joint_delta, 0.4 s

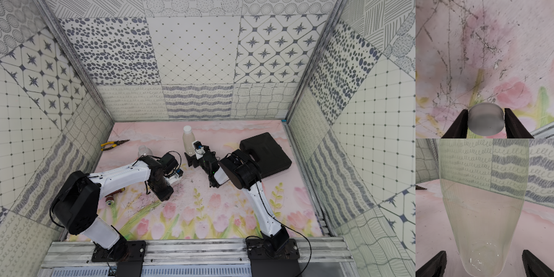R joints 35 137 63 66 1 -1, 470 26 49, 81 56 -16, 57 -82 1, 85. L joints -37 92 57 -54 -2 9, 215 149 59, -1 1 -100, -72 -70 0, 40. Camera -129 -58 879, 63 0 -77, -1 -100 -1

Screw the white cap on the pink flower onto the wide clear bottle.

R527324380401513501501 L547437580366501329494
